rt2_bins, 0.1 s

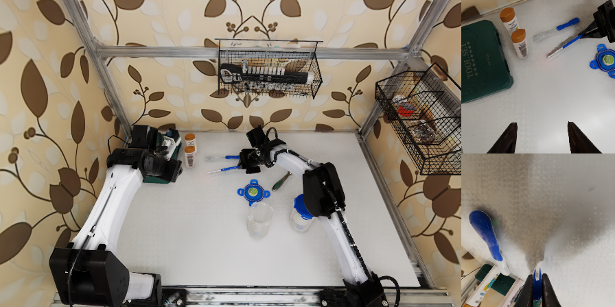R 507 31 29, 27 49 -83, -89 -20 -41, 9. L 341 260 238, 52 -20 -83, -37 -93 -1, 54. Camera -134 67 885, 64 1 -77, 1 -100 0

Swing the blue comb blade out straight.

0 128 128 128 128 128 128 203 128 128 128 128 128 128 109
